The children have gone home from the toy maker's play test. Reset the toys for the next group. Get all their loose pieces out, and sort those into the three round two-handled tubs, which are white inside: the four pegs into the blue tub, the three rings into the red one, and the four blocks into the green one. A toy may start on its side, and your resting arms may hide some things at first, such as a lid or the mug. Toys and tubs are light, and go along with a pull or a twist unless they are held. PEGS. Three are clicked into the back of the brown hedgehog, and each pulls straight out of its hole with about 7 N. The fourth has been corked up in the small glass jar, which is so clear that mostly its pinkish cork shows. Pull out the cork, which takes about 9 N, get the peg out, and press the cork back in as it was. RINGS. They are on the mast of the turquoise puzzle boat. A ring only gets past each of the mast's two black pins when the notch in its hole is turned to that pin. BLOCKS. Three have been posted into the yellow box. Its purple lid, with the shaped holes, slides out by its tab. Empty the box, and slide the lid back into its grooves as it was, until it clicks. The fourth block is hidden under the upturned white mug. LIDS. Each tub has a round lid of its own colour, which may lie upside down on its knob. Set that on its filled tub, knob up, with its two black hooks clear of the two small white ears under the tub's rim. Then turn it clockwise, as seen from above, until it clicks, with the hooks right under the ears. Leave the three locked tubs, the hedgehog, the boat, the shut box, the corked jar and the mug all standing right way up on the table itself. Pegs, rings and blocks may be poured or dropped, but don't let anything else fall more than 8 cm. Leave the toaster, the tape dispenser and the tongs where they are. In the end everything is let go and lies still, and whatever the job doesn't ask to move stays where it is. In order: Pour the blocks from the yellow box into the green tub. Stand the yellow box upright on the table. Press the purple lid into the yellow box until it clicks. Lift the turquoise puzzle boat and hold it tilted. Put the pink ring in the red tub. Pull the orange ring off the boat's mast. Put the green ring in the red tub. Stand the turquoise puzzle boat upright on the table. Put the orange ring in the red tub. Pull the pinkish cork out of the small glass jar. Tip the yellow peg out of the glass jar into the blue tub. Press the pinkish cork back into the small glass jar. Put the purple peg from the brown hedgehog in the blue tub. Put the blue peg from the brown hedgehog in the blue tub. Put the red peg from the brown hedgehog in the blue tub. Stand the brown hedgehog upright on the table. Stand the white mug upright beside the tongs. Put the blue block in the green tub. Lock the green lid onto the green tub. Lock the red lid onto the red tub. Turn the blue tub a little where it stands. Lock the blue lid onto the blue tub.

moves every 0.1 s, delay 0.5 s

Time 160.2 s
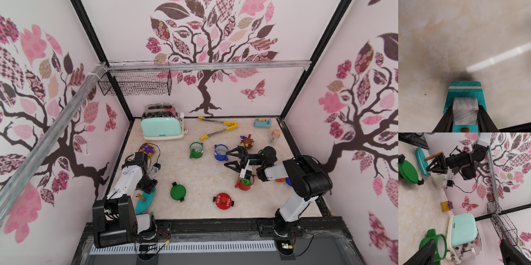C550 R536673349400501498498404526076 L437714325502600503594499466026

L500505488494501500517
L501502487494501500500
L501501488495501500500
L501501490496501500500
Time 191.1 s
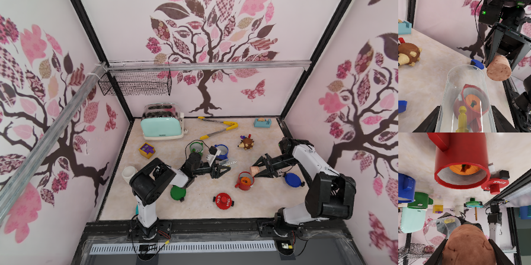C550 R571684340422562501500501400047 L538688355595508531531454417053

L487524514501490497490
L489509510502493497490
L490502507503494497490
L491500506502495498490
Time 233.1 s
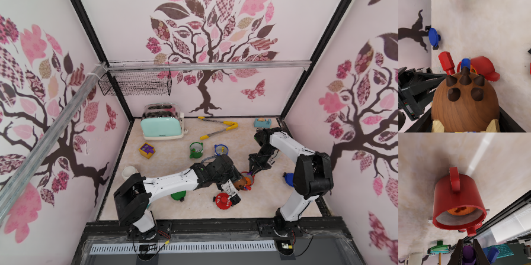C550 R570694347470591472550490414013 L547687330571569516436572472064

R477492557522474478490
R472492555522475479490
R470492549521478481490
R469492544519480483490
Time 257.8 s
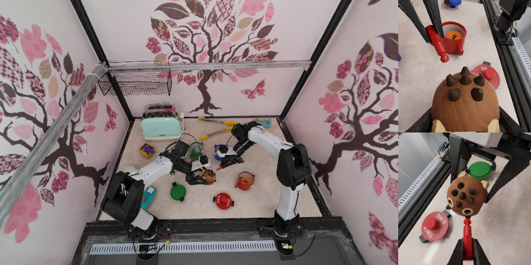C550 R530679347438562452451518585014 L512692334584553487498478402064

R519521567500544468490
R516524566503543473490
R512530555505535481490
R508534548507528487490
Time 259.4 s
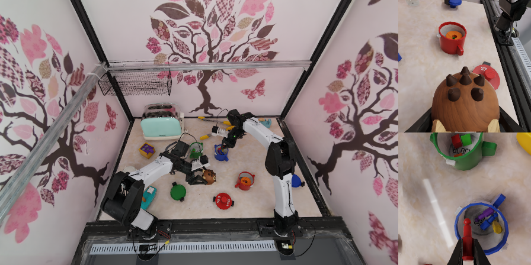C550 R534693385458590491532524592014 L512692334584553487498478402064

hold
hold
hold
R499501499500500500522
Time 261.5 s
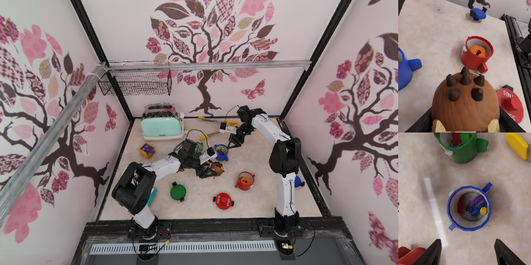C550 R547687387449585487517525595071 L526695350588547502518471406064

R478463465509492525500 L504498514505496500490
R480467477510494519500 L504499514505496500490
R484475488509496513500 L503500511504497501490
R488481493506497509500 L502500508503498501490
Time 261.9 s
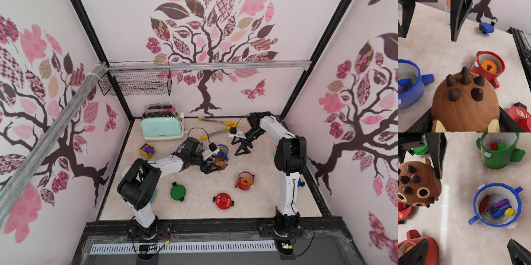C550 R549689375432566469488532594094 L529693355590542508520473406064

R492484495504498507500 L501499505
R494484495503499506500
R495484495503499505500
R495484494502499504500
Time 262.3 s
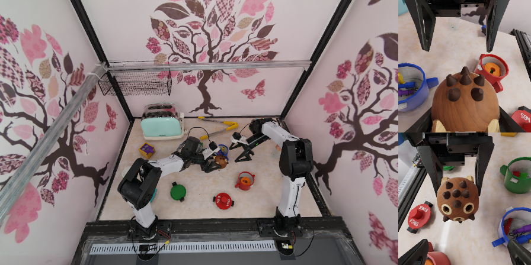C550 R546683366423555467477524594094 L530693357590542511523475406064

R496485495502499503500
R497489496
R498495497
R500499498
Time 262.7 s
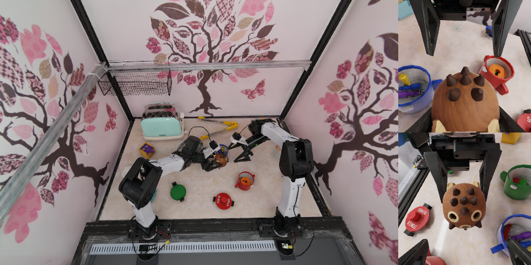C550 R545683366422553468476522595094 L530693359590542513524477406064

hold
hold
hold
hold
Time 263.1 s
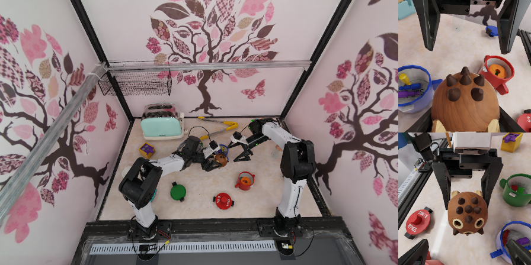C550 R544679365420552469474518595094 L530693359590542513524477406064

R494505501497498496500
R488510500494496492500
R482515499492495491500
R482524497490496490500
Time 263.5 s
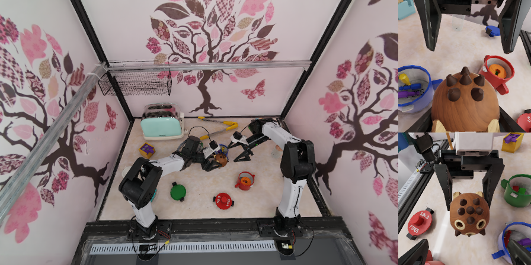C550 R544679364420551468474519595094 L530693359590542513524477406064

R485528495490499492500
R487527495493500493500
R489525497497501495500
R491525498499501496500
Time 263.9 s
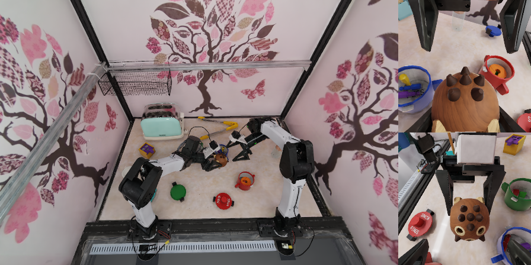C550 R540677364423553465470519594094 L530693359590542513524477406064

R495520502500501497500
R499513505501501497500
R501509506
R502509505
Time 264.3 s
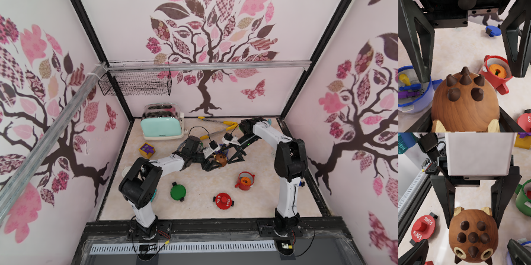C550 R534682361426553459469527591094 L530693359590542513524477406064

R502509505
R502509505
R501508504
R501507503
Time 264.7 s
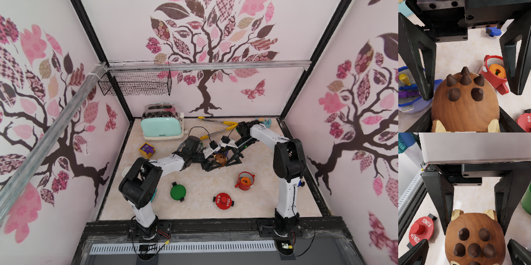C550 R532684360427554458469528591094 L530693359590542513524477406064

R501506502
R501505501
R501504500
R500503500
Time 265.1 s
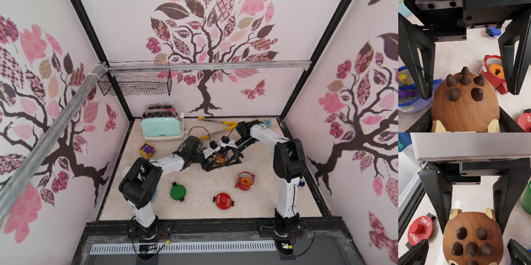C550 R532685361427555459470527591094 L530693359590542512524477406064

hold
hold
hold
R500500499500500501460
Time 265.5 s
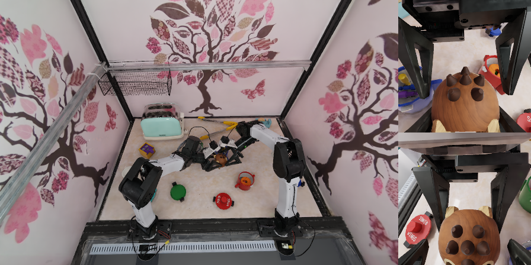C550 R533686362428556460470527591094 L530693359590542512524477406064

R500500499500500501460
R500500499500500501460
R500500499500500501460
R500500499500500500460
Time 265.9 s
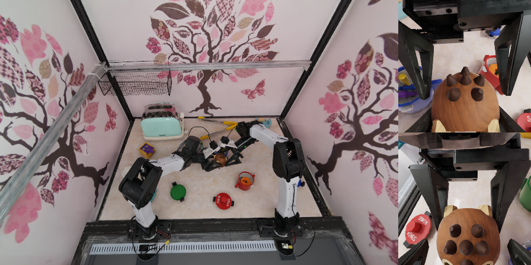C550 R533687362428556459470528591094 L530693359590542512524477406064

R500499500500500500460
hold
hold
hold
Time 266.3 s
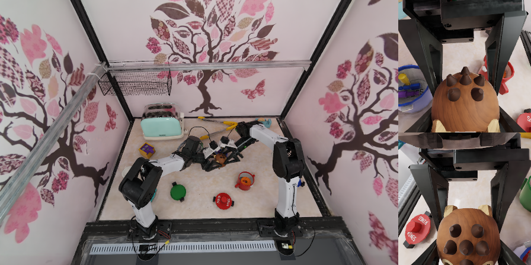C550 R532687362428556459470528591064 L530693359590542512524477406064

hold
L500499500500500499520
L500499500500500499520
L500499500500500499518
L499502499
L499502500
L499502500
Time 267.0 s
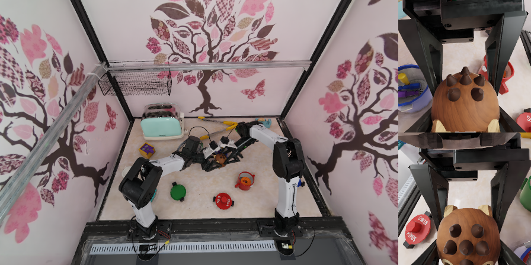C550 R532687362428556459470528591064 L530693358590542512524477406065

L490497497
L481492495501501500500
L472488493500501501500
L463486493499499502500
R513501501504499494490 L471493491498499502500
R527505501508497487490 L482503489496500503500
R542504505512495478490 L491511488495501503500
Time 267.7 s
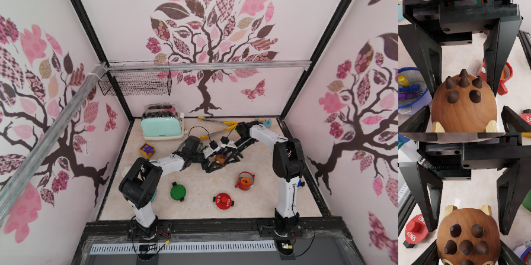C550 R533687362428556459470528591064 L530692358591541511522477405082

R552500510516494473490 L493512490495501504500
R556494515518494471490 L493511492496501503500
R556492515519494470490 L494510493497500503500
R556491516518493469490 L495508494498500502500
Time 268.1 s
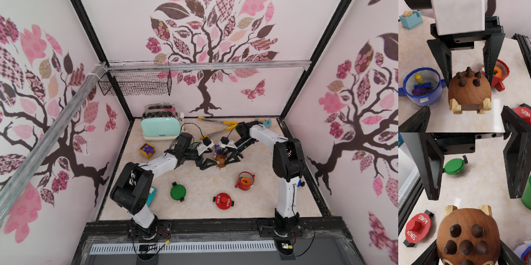C550 R534689361431559459470528591064 L522685359591538514523480405082

R556492518517494468490 L496504497
R558493523517494467490 L497499500
R560494526517494465490 L499496501
R565496533517494461490 L500497501
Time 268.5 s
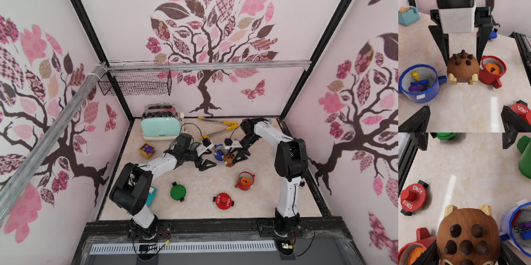C550 R548691366450580466474523594064 L522687357591540512523477405082

R569498540518495458490 L500498501
R570503546516496457490
R570509549515497457490
R563513552514497460490
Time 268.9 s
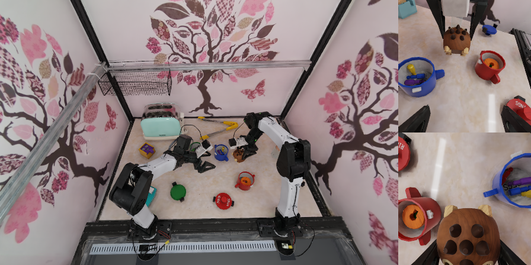C550 R561690373478595478475516595064 L521688356590542511523476406082

R556513551514497463490
R546516549513498469490
R539520546512499473490
R529521536510499481490
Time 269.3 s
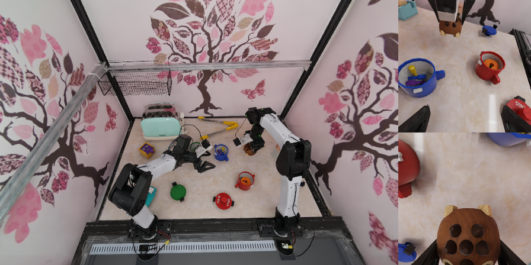C550 R577691384514599493475510596064 L521688356590542512523477406082

R522521527509499486490
R515515519508499490490
R512513513506499492490
R511512510504499493490
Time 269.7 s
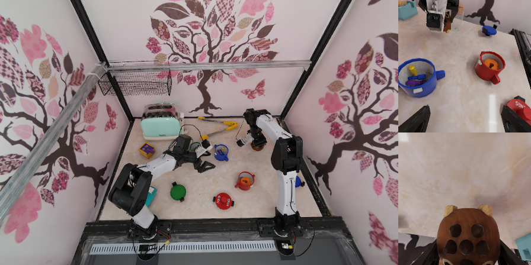C550 R589700395541591501476510597064 L521688356590542512523477406082

R510512508503499493490
R510511506503500493490
R510510506503500494490
R509508505503500494490
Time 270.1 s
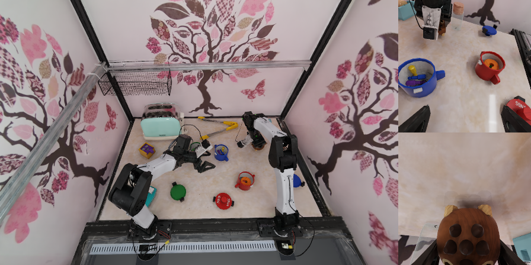C550 R592707400546589505477507597064 L520688356590542512523477406082

R508507505502500495490
R508507504502500496531
R507507504502500496531
R507507504502500496526
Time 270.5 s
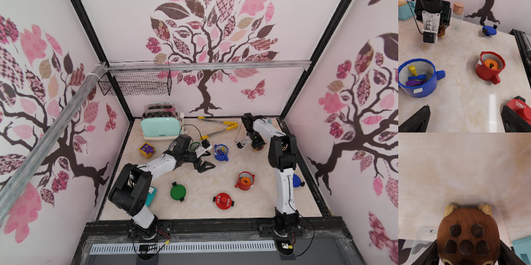C550 R592709401548588506476506597064 L521688356590541512523477405082

R507505503501500496500
R507504502500500496500
R506503501500500497500
R504502500
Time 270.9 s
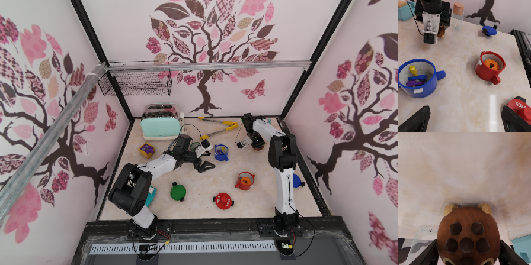C550 R592710401548587507477505597093 L521688357590541512523477405082

hold
hold
hold
hold
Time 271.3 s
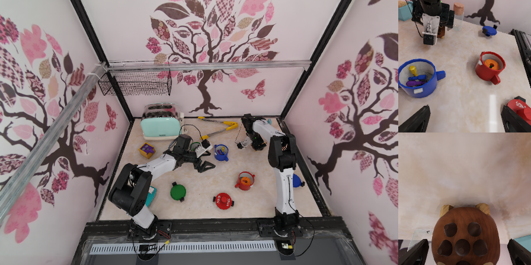C550 R594711402550586508477505597094 L521688357590541512523477405082

R497490499 L489500502504496506500
R495481498 L477499504509492512500
R492469496 L456497503514488521500
R491460496 L440497500516485529500
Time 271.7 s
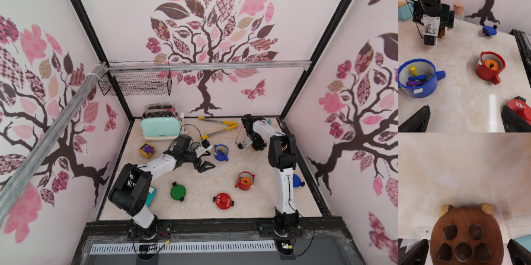C550 R594711402551585508477505597094 L521688357590541512523477405082

R492461495 L428502495513485536500
R491464493 L421510490509486540500
R492473493 L418516487504489543505
R493479494 L417515487501491545505
R494482496 L417511486498495545505
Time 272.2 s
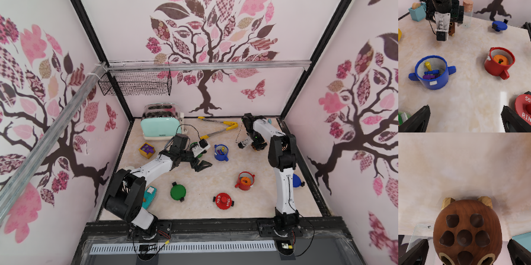C550 R594707402552585507477506597094 L511684359583550527534494406082

R494482498503500501500 L417510484495498545500
R494482499504500501500 L417511481491501544500
R495483500504500501500 L418512479488503543500
R496485501504500501500 L419513478484505541505
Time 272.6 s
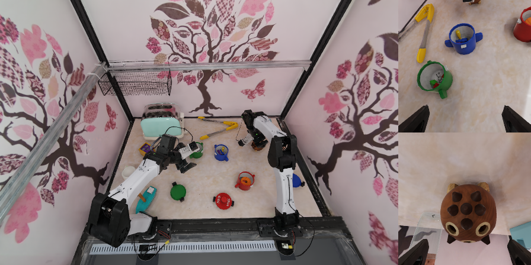C550 R593703401552585505477508597094 L487684358555571544545519413087

R499489501 L420514479480506540505
R500496501 L421516479476508537500
L423515479474509535500
R500504500 L427514480473510531500
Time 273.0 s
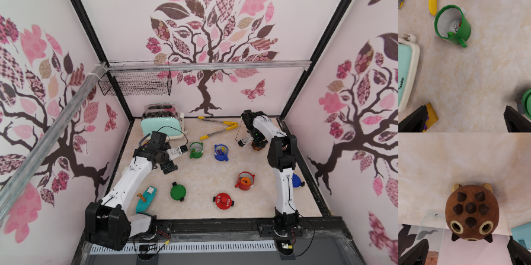C550 R592701400552585506477508597094 L462686356521587544538534414089

R500504500 L432513481472510528500
R500504500 L443512483474509522500
R500503500 L451510485477508518500
R500503500 L465507487482506512500
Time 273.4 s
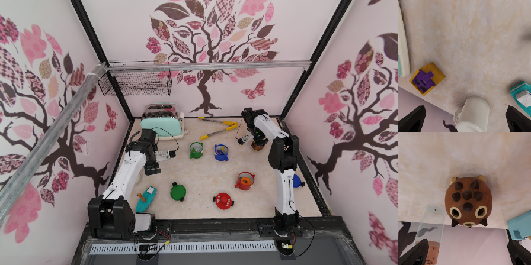C550 R592697401551586508477505597094 L436690352489596528524529407093

R500503500 L475505490485504508500
R500503500 L486503493489503505500
R500503500 L492501494492502503500
R500503500 L497501493493502502500
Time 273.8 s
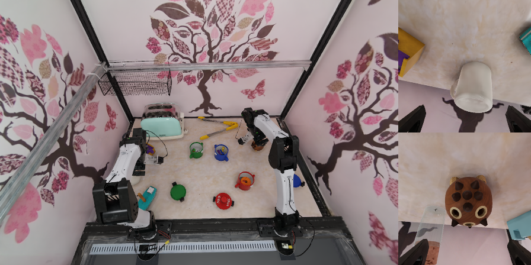C550 R592697401551586508477505597094 L417694349469595508513512402093

R500503500 L498500493494501502500
R500503500 L498500493494500502500
R500503500 L498500493495500501500
R500503500 L499501495495500501500
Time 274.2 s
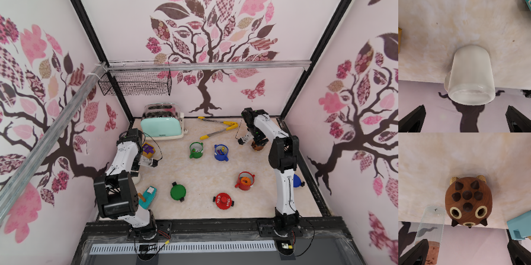C550 R592697401551586508477505597094 L411695348464593501510505401093

R500503500 L500501495496500500500
R500503500 L500501496
R500503499 L501500497
R500503499
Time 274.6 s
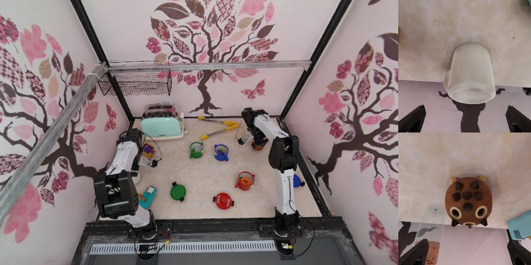C550 R592697401551586508477505597094 L410695348463593501509504401093

R500502499
hold
hold
hold
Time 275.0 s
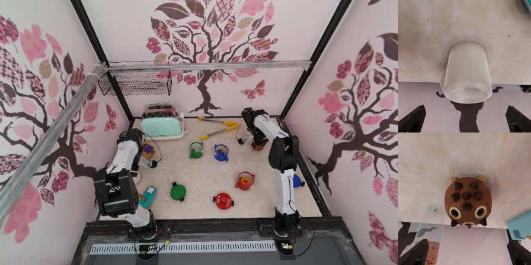C550 R592697401551586508477504597094 L410695346463593497509501400093

L497509501501501500500
L493517500501502501500
L489527499
L487533499
L487531501
L488530504
L489525504
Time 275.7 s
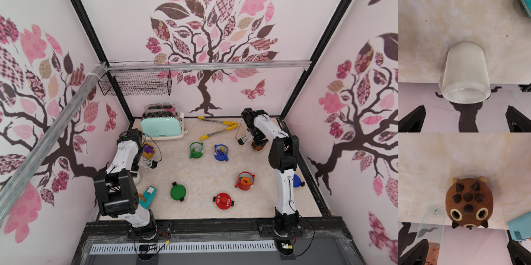C550 R592698400551585508477505597094 L410696346463593497508500400093

L491522503
L494515502
L497511501
L499507500
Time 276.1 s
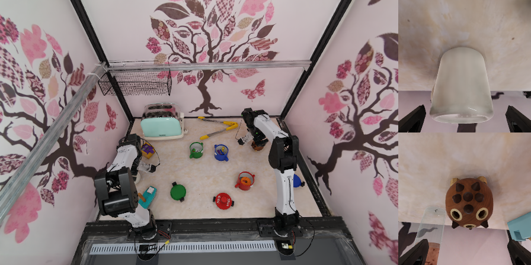C550 R592698400551585508477505597094 L406705345462593496508499400093

L500507498
L500507497
L500507496
L500506497
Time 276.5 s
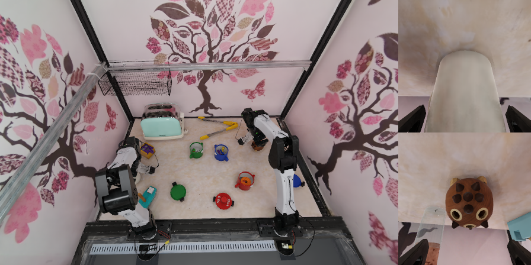C550 R592698400551585508477505597094 L404709346462592498508501400093

L500504498
L501502500
hold
hold
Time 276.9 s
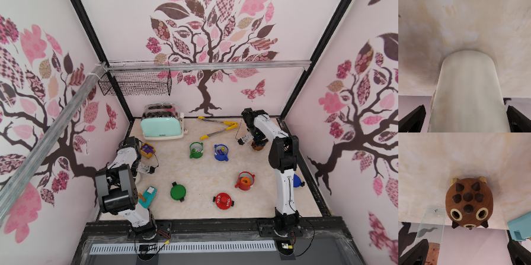C550 R592698400551585508477505597094 L404709346462592498507501400093

L501501500500499499460
L501501500500499500460
L501501500500499500460
L501501500500499500460
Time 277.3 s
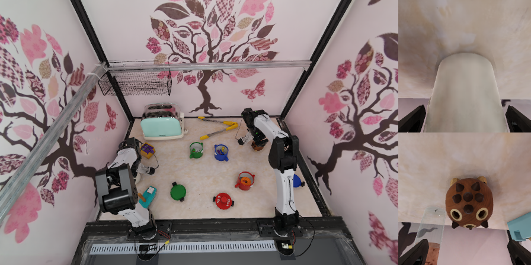C550 R592698400551586508477505597094 L404710345462592498507501400093

L501501500500499500460
L501500500500499500460
hold
hold
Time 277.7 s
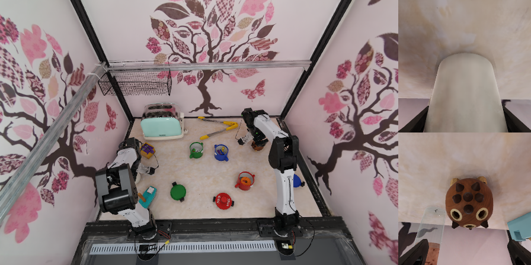C550 R592698400551586508477505597094 L404710345462592498507501400074

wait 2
R492496493503509509500 L506492503508500499490
R484492485505518519500 L511482507515500499490
R472484476507532531500 L524466512528501497490
R463473470509543539500 L535449521539503496490
R453462468507552544500 L542439529545504494490
R448455469504559546500 L544436535547504493490
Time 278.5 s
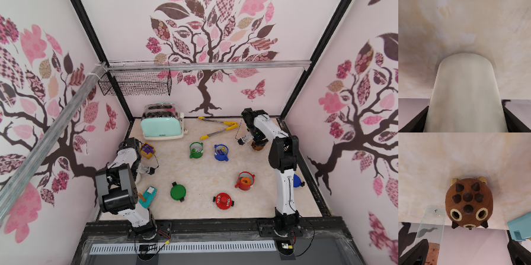C550 R591698400550586508478504597094 L404710345462592498508501400074

R443459471496562546500 L548443537545504489490
R438463473489563545500 L552449536544505485490
R434465477480563543500 L557451538544506482490
R431464480474562542500 L561448540545507479490
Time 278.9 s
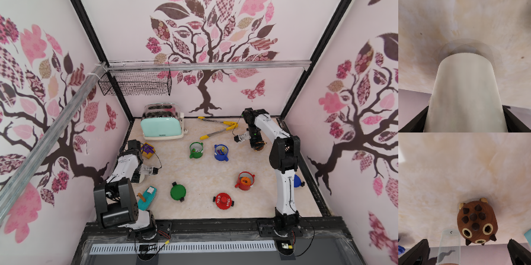C550 R581696395523597500510498599094 L414702347467592522506525403074

R429462485467559540500 L567448544545508476490
R427467487460555539500 L571447546545510473490
R426472491455548535500 L574448546544512471490
R427478493452542532500 L576446546543513469490
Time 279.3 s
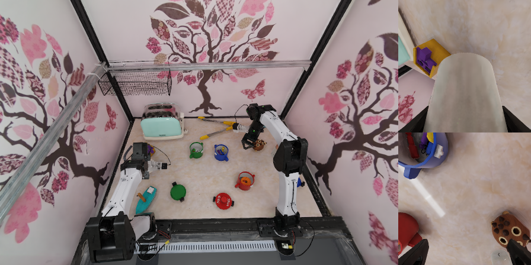C550 R567688389480598492561519577094 L430694353480582553505555417074

R434482497452534528500 L575445545542513469490
R440482500455528525500 L575445544540514469490
R448482505461522521500 L572444541539513469490
R454484506465517519500 L570441539539513468490
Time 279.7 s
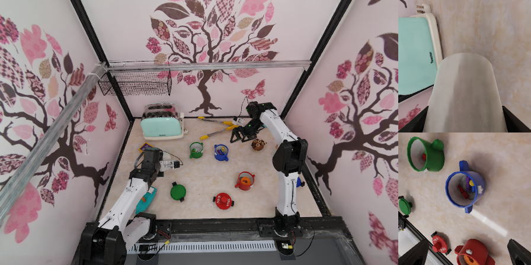C550 R549679387441580487576560524094 L452693361503569573510572431074

R464487507474512515500 L567439536538513469490
R472491506482508512500 L565438533537513469490
R483491505490505508500 L560438529535513471490
R490490504495503507500 L556438525534512472490
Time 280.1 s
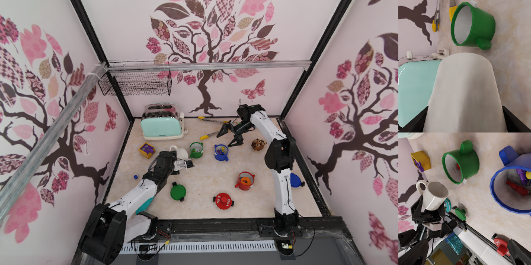C550 R532680386421556477561574471094 L474698369526554580517579441074

R494490503498501505500 L545436521531510476490
R496493502500501505500 L537431519530508478490
R497495501500500504500 L525424516529505480490
R497496500499500503500 L518424514527503482490
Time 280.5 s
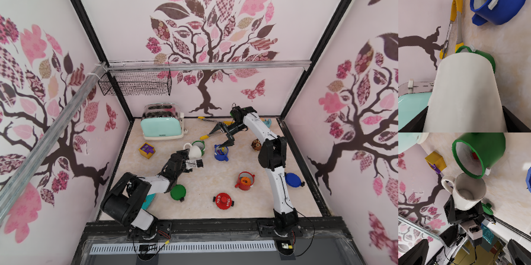C550 R523680387414543474550570449094 L492702376543537582526582449074

R498494500 L513429511524502484490
R498495500 L511436509521502486490
R499497500 L510440508520502488490
L510442508519502488490
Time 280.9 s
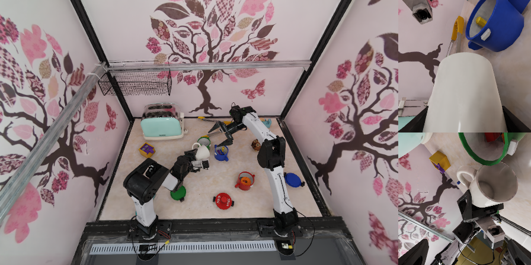C550 R522679388413541474548570447094 L502704379552528581530583452074

L509444507519501489490
L506452505516501490490
L503461502513501492490
L500469501510500494490
